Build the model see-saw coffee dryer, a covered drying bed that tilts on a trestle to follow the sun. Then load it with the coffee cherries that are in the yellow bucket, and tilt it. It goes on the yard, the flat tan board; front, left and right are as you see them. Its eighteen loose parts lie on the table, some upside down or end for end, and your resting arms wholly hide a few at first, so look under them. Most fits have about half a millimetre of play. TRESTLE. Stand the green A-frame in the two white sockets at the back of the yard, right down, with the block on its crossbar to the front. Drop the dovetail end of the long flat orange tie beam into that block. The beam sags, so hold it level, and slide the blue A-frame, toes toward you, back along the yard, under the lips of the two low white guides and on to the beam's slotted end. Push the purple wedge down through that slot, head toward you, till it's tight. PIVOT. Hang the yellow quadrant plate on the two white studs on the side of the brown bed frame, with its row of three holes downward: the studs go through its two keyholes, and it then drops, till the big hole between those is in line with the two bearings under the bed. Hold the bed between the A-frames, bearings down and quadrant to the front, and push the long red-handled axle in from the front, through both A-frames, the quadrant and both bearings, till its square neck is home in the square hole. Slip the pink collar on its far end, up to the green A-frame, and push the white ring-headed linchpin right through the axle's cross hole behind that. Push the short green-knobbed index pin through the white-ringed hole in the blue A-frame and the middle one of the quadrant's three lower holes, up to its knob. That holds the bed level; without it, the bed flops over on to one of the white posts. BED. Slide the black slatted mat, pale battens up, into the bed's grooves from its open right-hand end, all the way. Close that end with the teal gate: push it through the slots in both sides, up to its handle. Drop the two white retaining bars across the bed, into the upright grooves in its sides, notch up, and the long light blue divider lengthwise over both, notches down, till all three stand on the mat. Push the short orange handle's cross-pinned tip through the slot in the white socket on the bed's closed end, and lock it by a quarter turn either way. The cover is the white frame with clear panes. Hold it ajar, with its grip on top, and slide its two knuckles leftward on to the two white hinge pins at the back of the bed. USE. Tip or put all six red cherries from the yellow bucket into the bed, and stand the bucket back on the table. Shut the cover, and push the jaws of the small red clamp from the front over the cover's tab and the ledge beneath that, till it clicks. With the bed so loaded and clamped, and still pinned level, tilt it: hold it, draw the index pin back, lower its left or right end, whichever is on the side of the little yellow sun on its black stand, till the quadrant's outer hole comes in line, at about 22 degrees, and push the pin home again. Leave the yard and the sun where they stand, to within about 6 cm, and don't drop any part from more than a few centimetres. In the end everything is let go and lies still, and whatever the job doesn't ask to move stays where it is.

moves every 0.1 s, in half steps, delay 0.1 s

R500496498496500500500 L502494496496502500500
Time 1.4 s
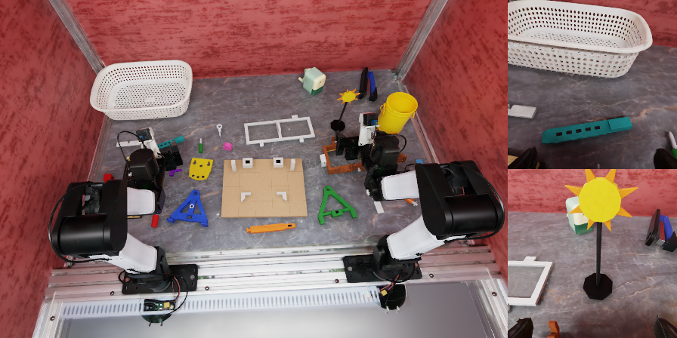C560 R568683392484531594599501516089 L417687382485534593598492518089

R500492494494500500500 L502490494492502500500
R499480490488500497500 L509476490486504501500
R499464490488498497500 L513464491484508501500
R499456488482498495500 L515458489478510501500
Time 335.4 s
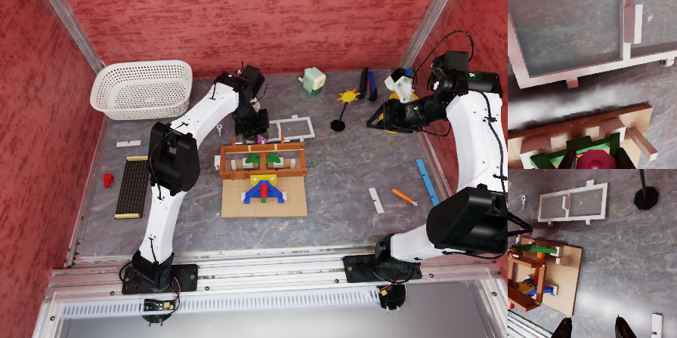C560 R569648370454582534589543518030 L499687385535594501594465504028

L505458482506502494490
L503460480504502496490
L505464478
L505464480
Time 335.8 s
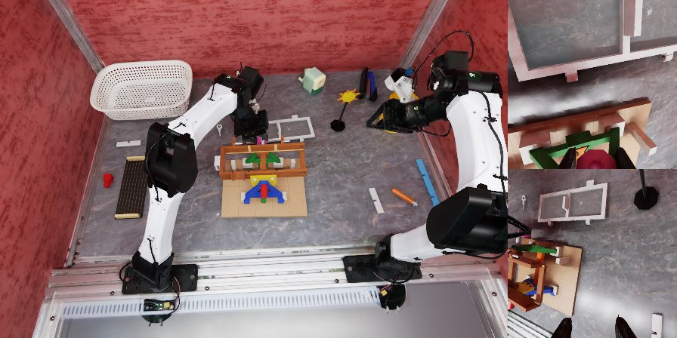C560 R569648370454582534589543518030 L499687384536593501593464505028

L503464476
L503464476
L503464476
L504464474
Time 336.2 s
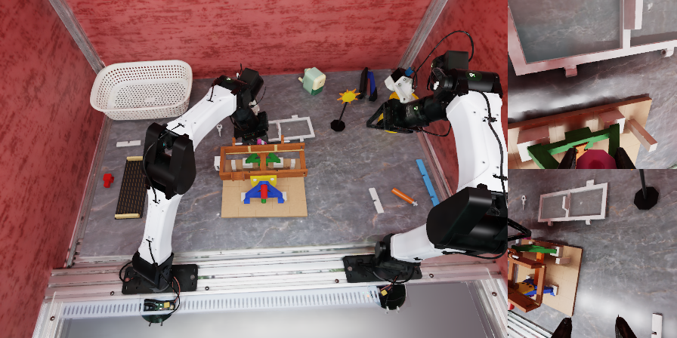C560 R569648370454582534589543518030 L499687382537593501593463505028

L506464472502504498490
L506464472
L500500500500500500490
hold
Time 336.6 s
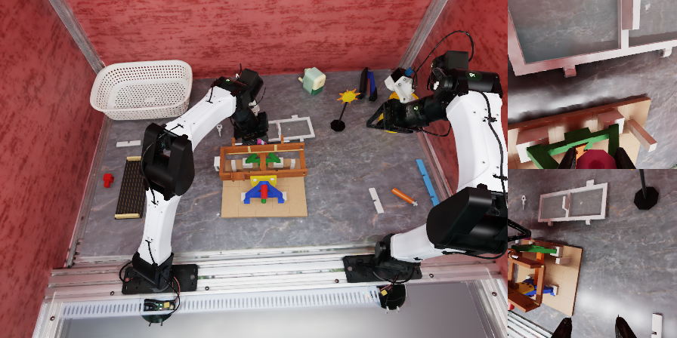C560 R569648370454582534589543518030 L499687382537593503593463504028

hold
L502498494
L502498498
L500498504
L500498508
L501498510
L501498512
L499496514
L499496516
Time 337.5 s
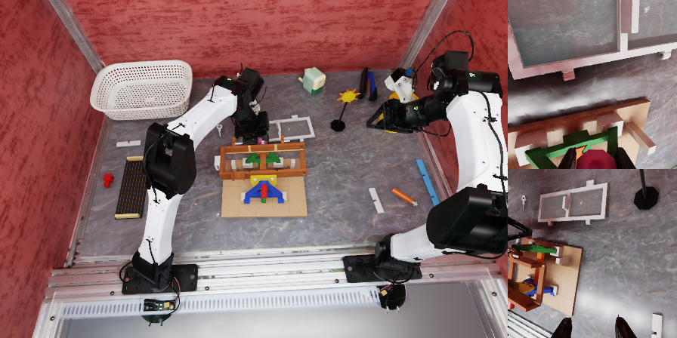C560 R569648370454582534589543518030 L499687383537593502593463504028

L497496516
L497496516
L497496514
L498494508
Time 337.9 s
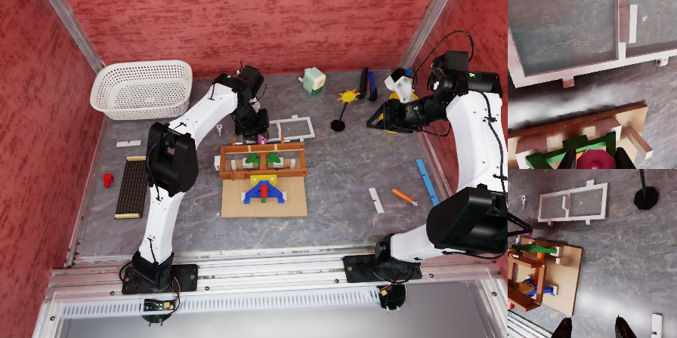C560 R569648370454582534589543518030 L499687386537593503593462505028

L500492504
L500488500502502500490
L500486502
L502482500
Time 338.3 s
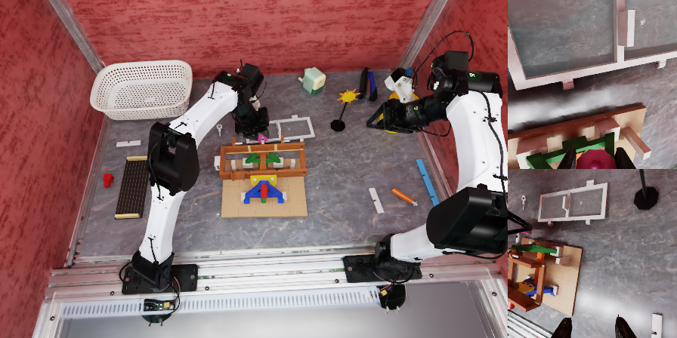C560 R569648370454582534589543518030 L499686386537593502593463505028

L502478500504504498490
L502474500506502498490
L502470500506502498490
L502468500506502498490
L502464502508502498490
L502464500508502498490
L502464496508502498490
L500464498508502498490
L500464500508502498490
L500464500508502498490
L500464500508502498490
L500464500508502498490
L500464500508502498490
L500468500508502498490
L500474500506502498490
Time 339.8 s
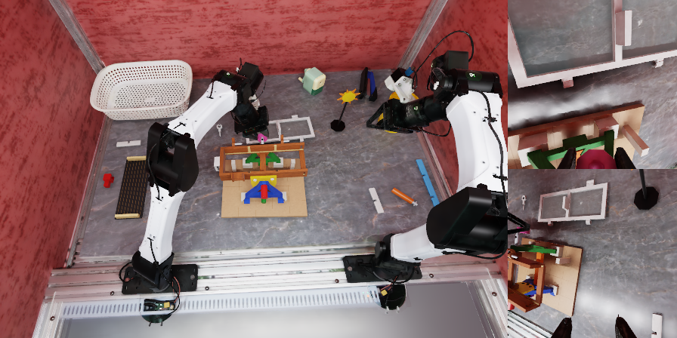C560 R569648370454582534589543518030 L499684386538593504592462504028

L502490500
L502506500
L500514498
L500516498
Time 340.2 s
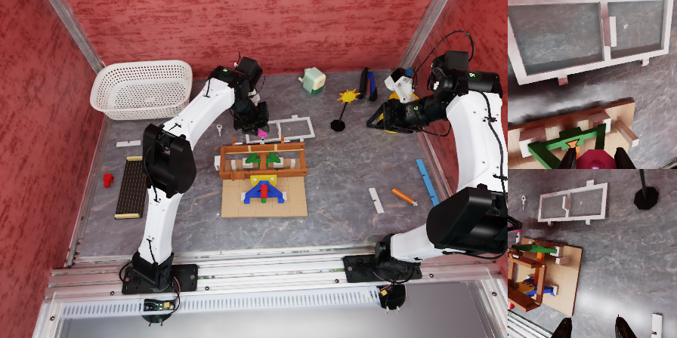C560 R569648370454582534589543518030 L499679387539592507592461502028

L500516498
L500516498
L500514500
L500514498
L500514498
L500514498
L500514498
L500514500
L500512500
L500512500
L498506500
hold
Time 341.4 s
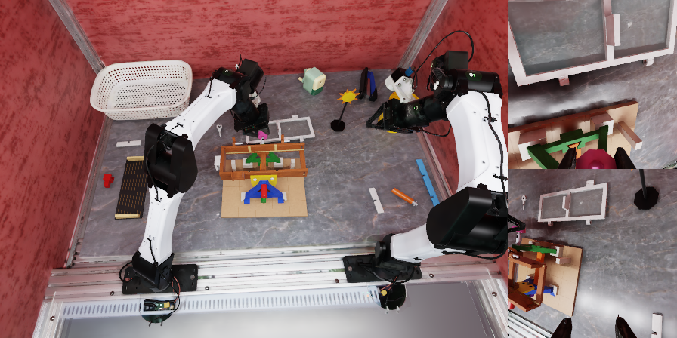C560 R569648370454582534589543518030 L500682386538592505592462503028

L498496502
L498496502
L498496504500498496490
L498496504
L500496500
L504492498500500494490
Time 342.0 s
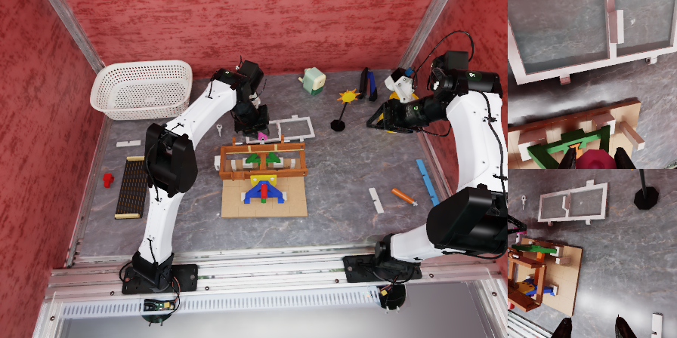C560 R569648370454582534589543518030 L499682386538592504592462503028

L504492494
L500500500500500500490
L500500500
hold
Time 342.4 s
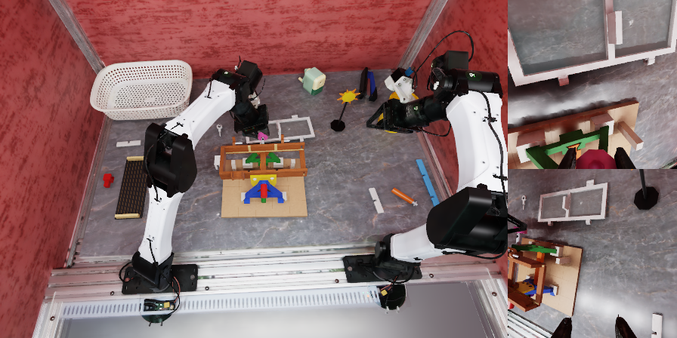C560 R569648370454582534589543518030 L500682386539592504592460503028

hold
L501496488496502498490
L503494478492502496490
L503494476492502496490
L499494478492502496490
L495494480492502496490
L495496482494502496490
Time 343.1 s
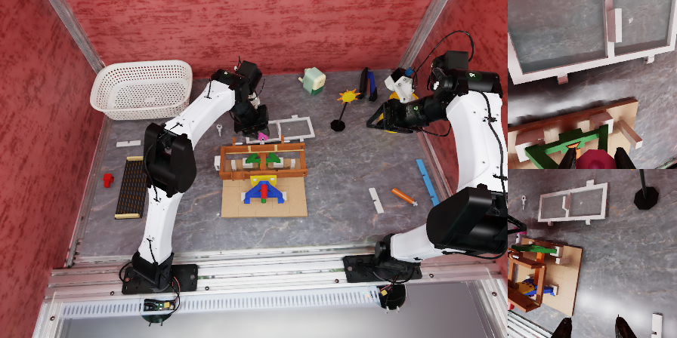C560 R569648370454582534589543518030 L500682386540591503591459504028

L495500482494502498490
L499502484
L501504482
L505502482494504500490
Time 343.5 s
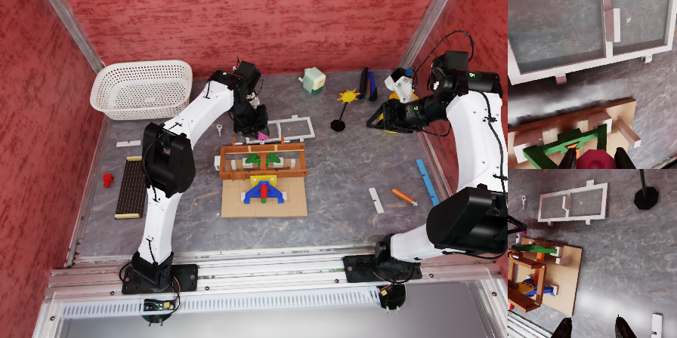C560 R569648370454582534589543518030 L500682386542591503591458504028

L507500480494504502490
L505498480494504502490
L507494482
L503494484
L499494484
L501496486
L501498488
L501498488
L501498486
L501498488
L501498488
L501498488
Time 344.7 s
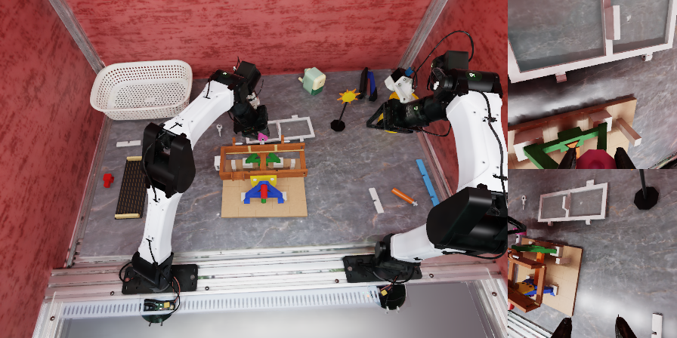C560 R569648370454582534589543518030 L500682385542591503591458503028

L501498488
L501498490
L500500492
L500500494
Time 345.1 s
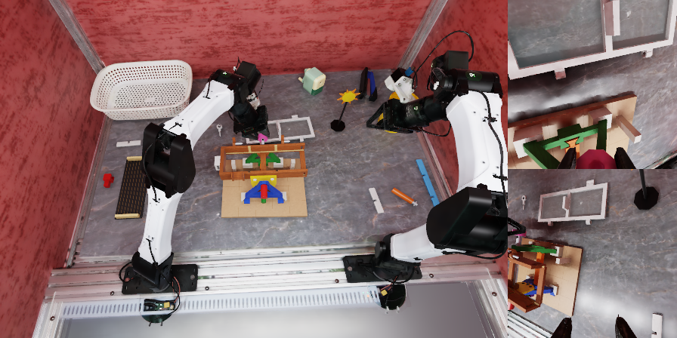C560 R569648370454582534589543518030 L500682384542591501591458503028

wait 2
L500500496
L500498492
L499498490
L499498486
L499498480
L499498476
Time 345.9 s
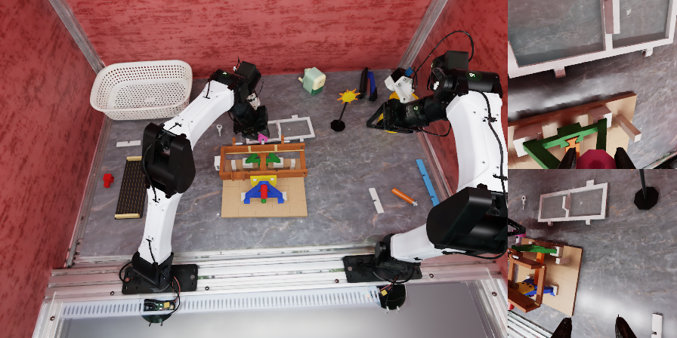C560 R569648370454582534589543518030 L500682384542591501591458503028

L499498476
L500500500500500500490
L500500500
L500500504
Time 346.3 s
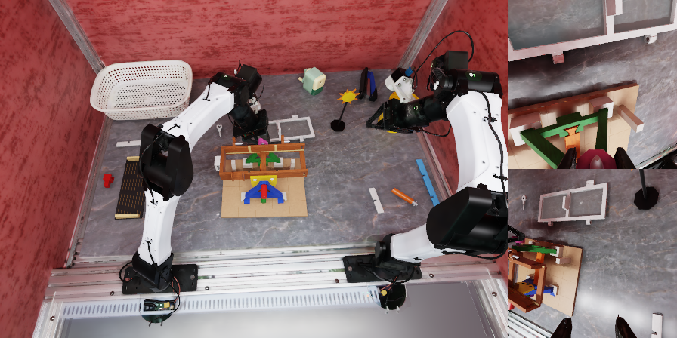C560 R569648370454582534589543518030 L500682379541591498591459503028

L501500510
L501500514
L501500514
L499500510502498498490
L500500508
L500500504
L500500500
L500500494500498496490
L501500490
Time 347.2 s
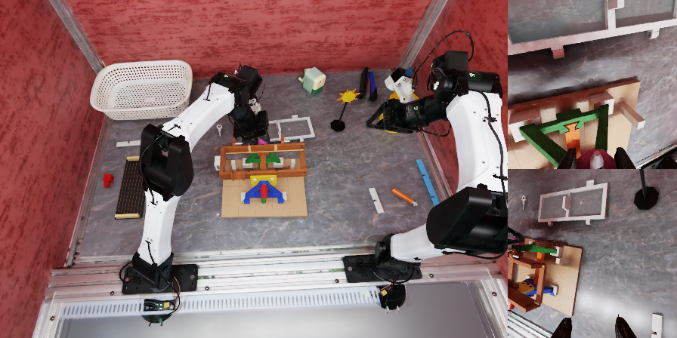C560 R569648370454582534589543518030 L500682379541591497591459503028

L501500490
L500500492
L500500492
L500500492
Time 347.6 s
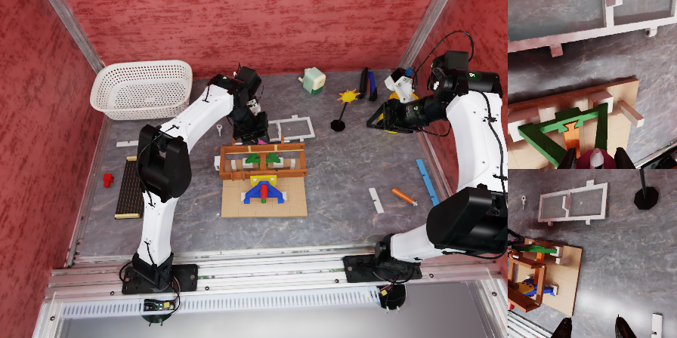C560 R569648370454582534589543518030 L500682378542591498591458502028

L500500492
L500500492
L500500492
L500500492
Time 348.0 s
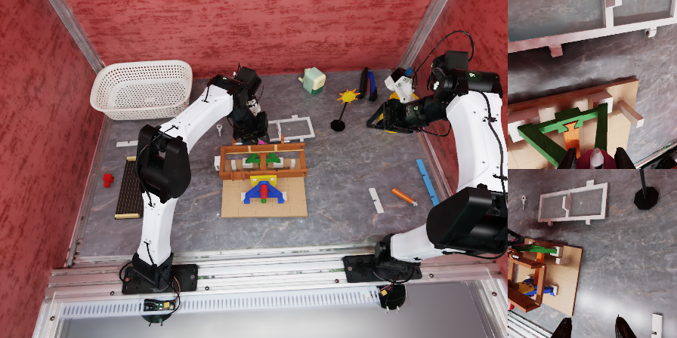C560 R569648370454582534589543518030 L500682378543590498590457502028

L500500492
L500500492
L500500492
L500500494
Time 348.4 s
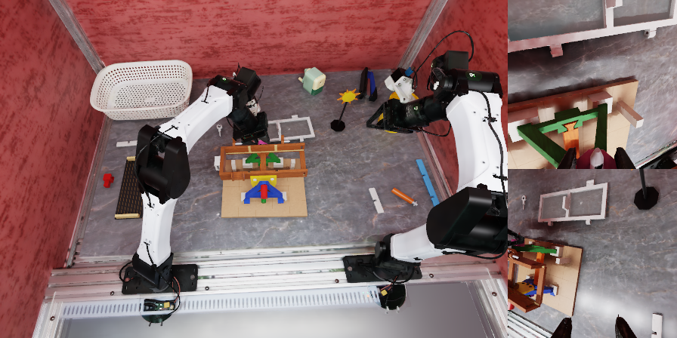C560 R569648370454582534589543518030 L500682378543590499590457503028

L500500494
L500500494
L500500494
L500500494
L500498506502500500518
L497494518504498498518
L499494516504498498517
L487500519
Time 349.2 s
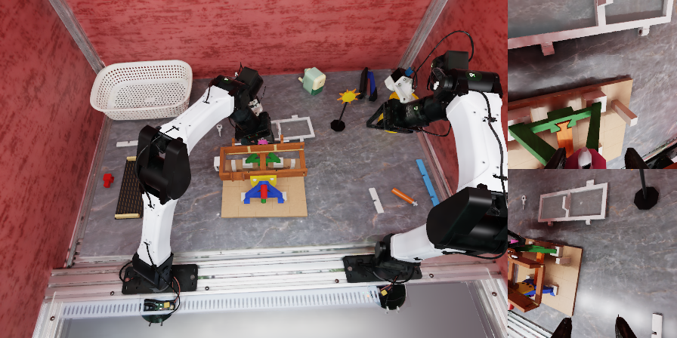C560 R569648370454582534589543518030 L502681377544590499590456502045

L481492517
L477484515
L473476514
L469466514
L467456514
L465450516
L467446520508498498500
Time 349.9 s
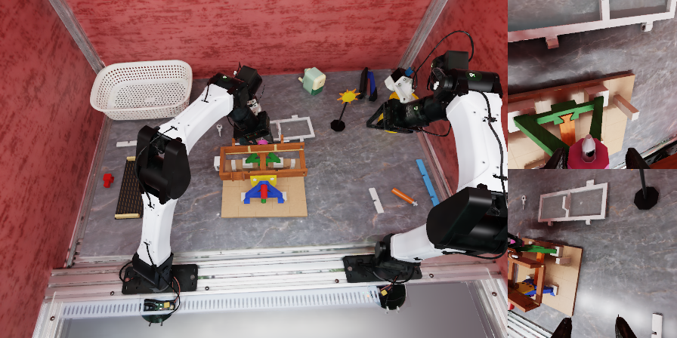C560 R569648370454582534589543518030 L500679376542590496591458504046

L470444532514498497500
L471442542522500497493
L471440554530500496493
L464440570540500500500
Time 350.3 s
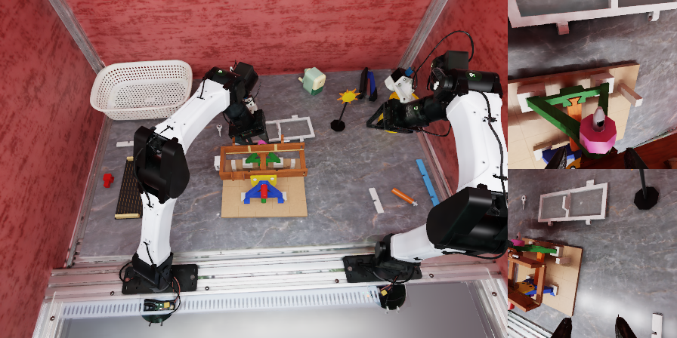C560 R569648370454582534589543518030 L497676374541591493591460505041

L459438586550500503500
L446438605562498510500
L435440618569496514500
L418450633573492522500
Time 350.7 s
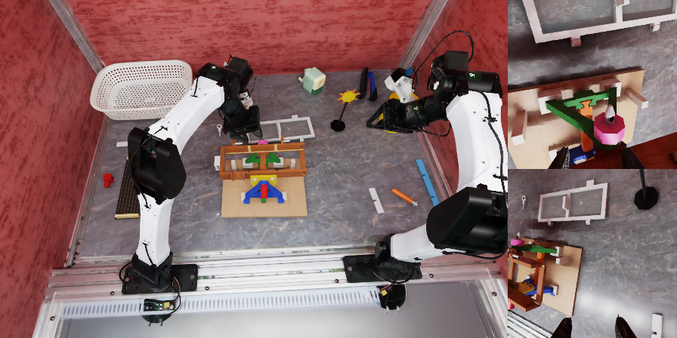C560 R569648370454582534589543518030 L492673378537593501593463499039

L404464641572488530500
L392486640564482536500
L386502633558478539500
L391520622546476537500
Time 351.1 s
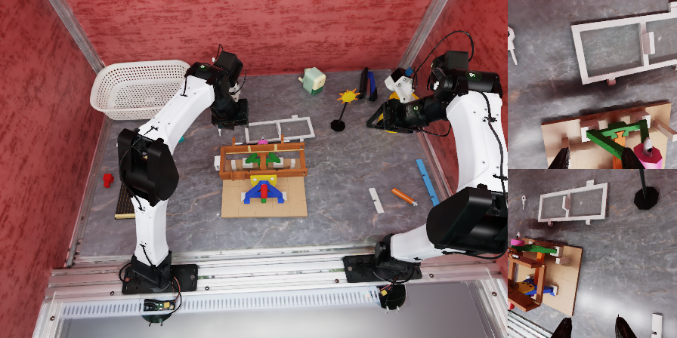C560 R569648370454582534589543518030 L480674389523595520597478496039

L397532612538474534500
L414548603530476528500
L424574594523476523500
L441590587517480517500
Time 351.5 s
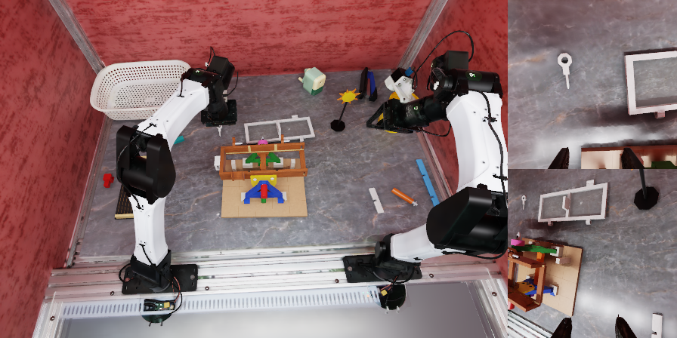C560 R569648370454582534589543518030 L468681396506596529600493504039

L453588583515482511500
L465564584520486505500
L471542582524488503500
L474518575524490501500
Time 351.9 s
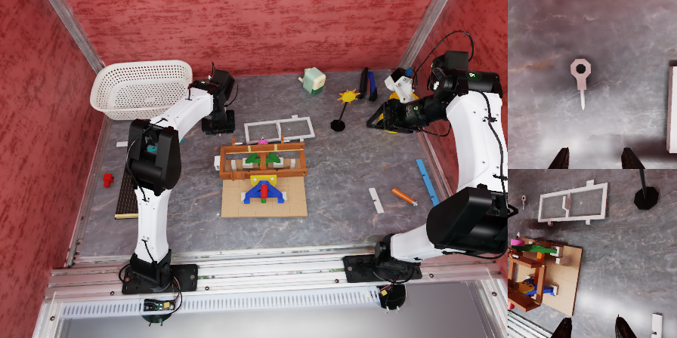C560 R569648370454582534589543518030 L464696399499597525600499508039

L476504569524490501500
L474500563522490503500
L474498561522492503500
L474500559520492503500
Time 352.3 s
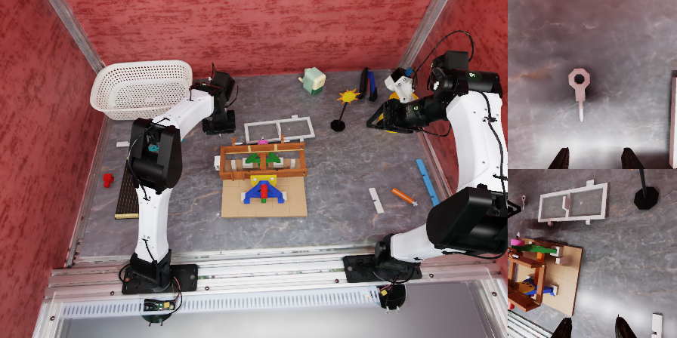C560 R569648370454582534589543518030 L464698401499596527600498509039

L475500557520492503500
L477498551518492503500
L488490541516496501500
L500484532514498499500
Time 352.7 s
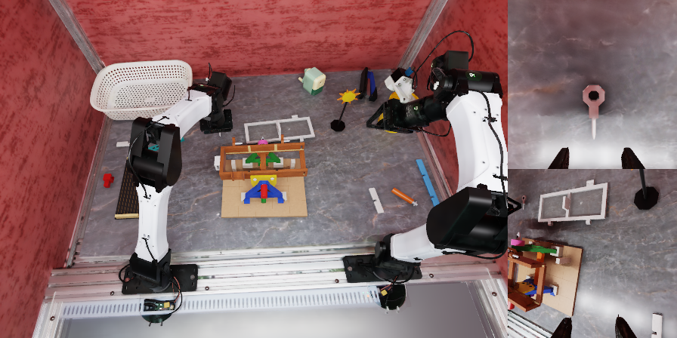C560 R569648370454582534589543518030 L461700405496595530599500512039

L507484522510500499500
L507490512506502498500
L504496502
L502502496
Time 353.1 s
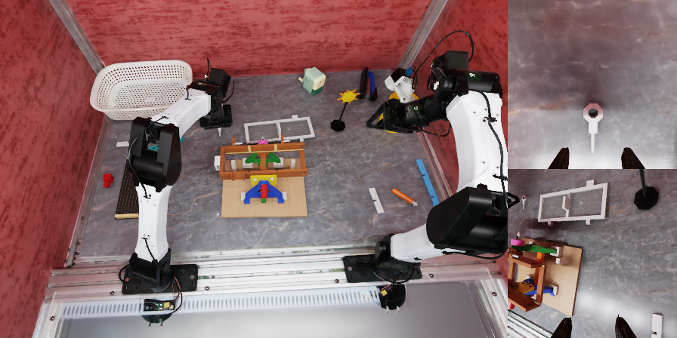C560 R569648370454582534589543518030 L461698409496593536599499513039

L502502494
L502502494
L502502494
L500502494
L500502496
L500504496
L500502494
L500502494
L500502496
L500502496
hold
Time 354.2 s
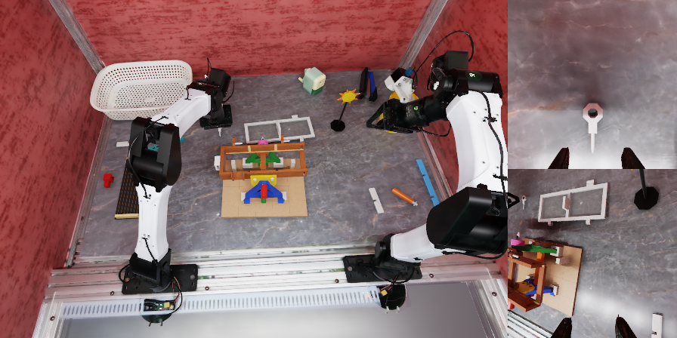C560 R569648370454582534589543518030 L461698409497593535599499512039

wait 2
L498518500
L496530500498500500500
L496536502
L498536508
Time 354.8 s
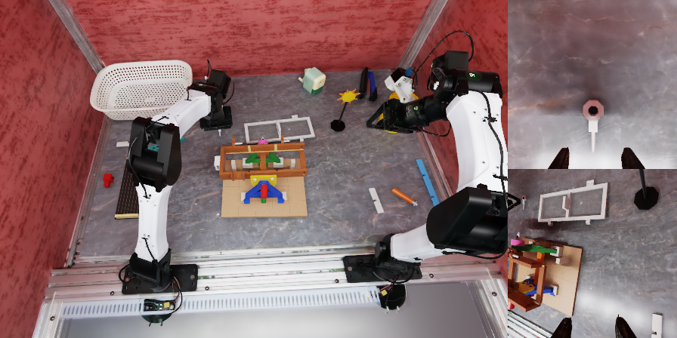C560 R569648370454582534589543518030 L461699408497594534599499512039

L497532514
L497528514
L495520514
L495520512
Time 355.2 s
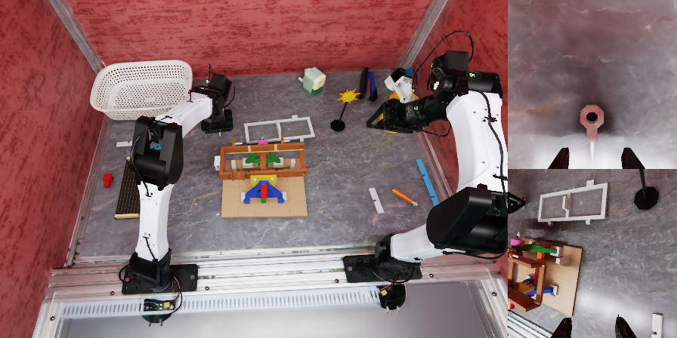C560 R569648370454582534589543518030 L461703408497594533599499512039

L495522514
L495520512
L495522510
L495518510
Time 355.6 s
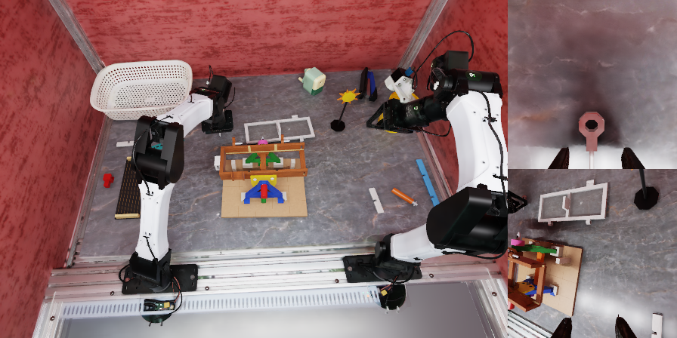C560 R569648370454582534589543518030 L461705409497594533599499511039

L495514510
L496512508
L496510506
L494508506
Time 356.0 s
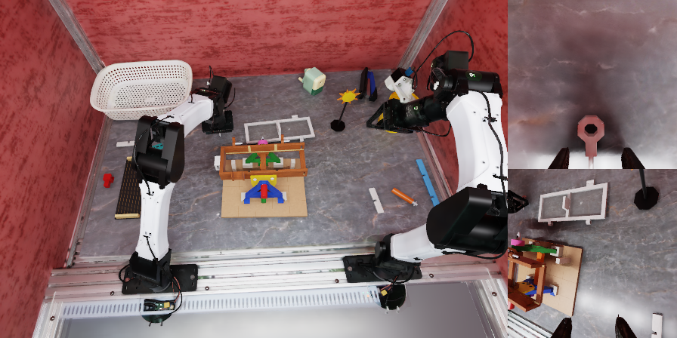C560 R569648370454582534589543518030 L461706409497594534599499511039

L496508504
L496506502
hold
hold
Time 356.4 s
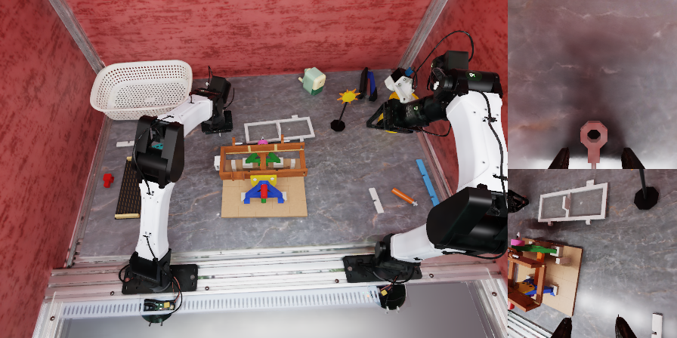C560 R569648370454582534589543518030 L460707410497594534599499512039

L500502498498498502461
L500502498498498502461
L500502498498500500483
L502504496496500500493
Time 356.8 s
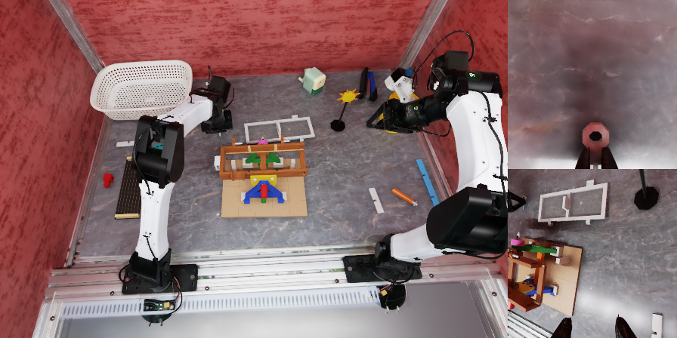C560 R569648370454582534589543518030 L460707411496594535599499512008

L502504496496500500493
L502504496496500500493
L500504496
L500504496
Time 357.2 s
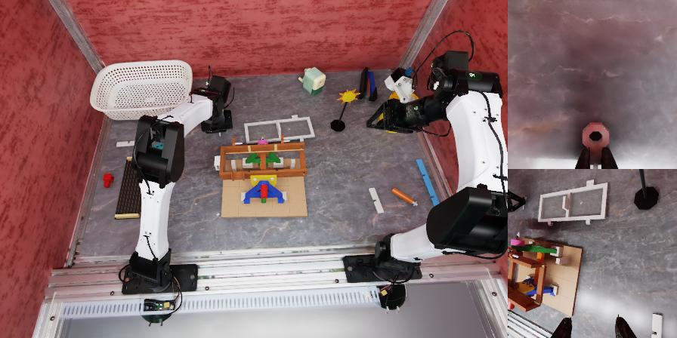C560 R569648370454582534589543518030 L460707411496594535599500512008

L500504496
L500504496
L500504496
L502504496
L502502496
L502504496
L500502496
L502502498
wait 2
R489492515506498502500 L500490498
R478484531512498505500 L500480498
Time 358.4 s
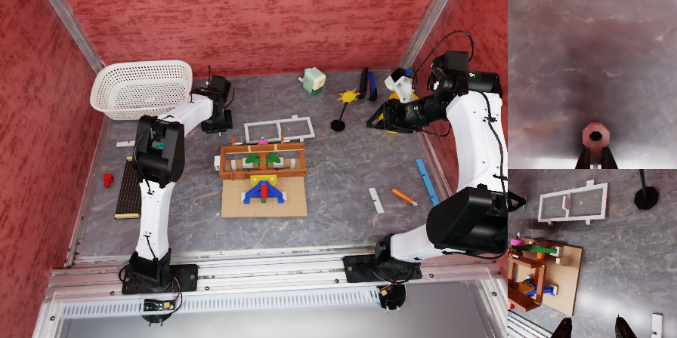C560 R569648370454582534589543518030 L460707411496594534599500512008

R453464557521496509500 L500462498
R435448578529496516500 L500446500
R412422591539494524500 L506422506506502500493
R398404594542494531500 L515398519514506497493
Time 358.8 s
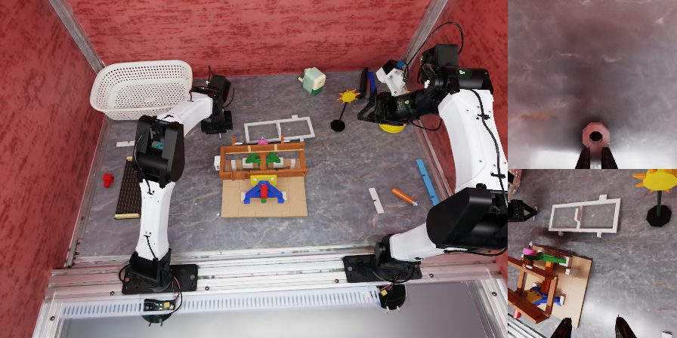C560 R563645375451579538587543523030 L460706408498596529599499512008

R387388583544490535500 L536380528527518492493
R383374573544488539500 L554370533535528486493
R390378558538488540500 L576360533543540483493
R395384546534488538500 L592340541553548477493
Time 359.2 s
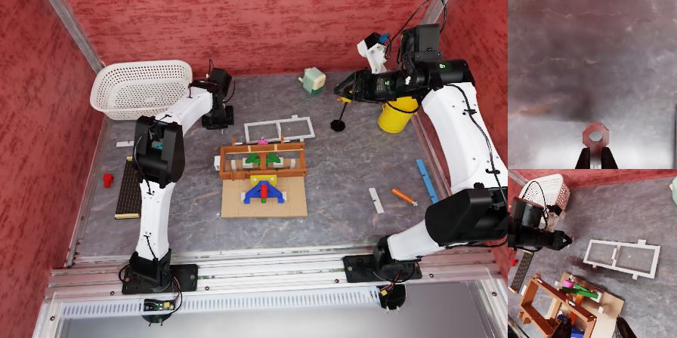C560 R546632385438563548579549537030 L463701409501596529600496507008

R405412544526490532500 L599326546564552474493
R411436547523490525500 L600326542566554474493
R431464548515494519500 L598328534568554476493
R447480547511498513500 L599328528570554476493
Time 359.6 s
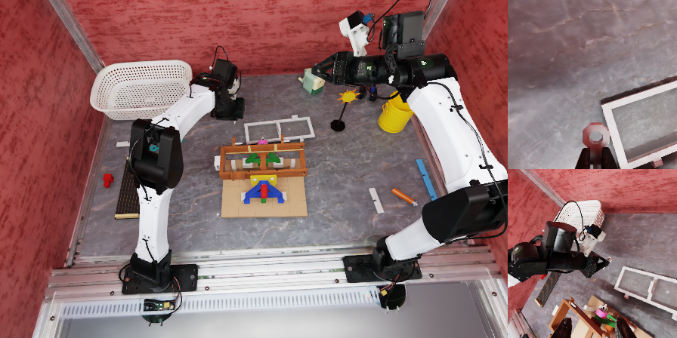C560 R529620390426546549567556549030 L478687411522588542597485480008

R470482536512502509500 L597322520572554476493
R484476527512502505500 L595312514574554476493
R495474522512504503500 L592302507578552477493
R499480520510504503500 L588294497580552477493
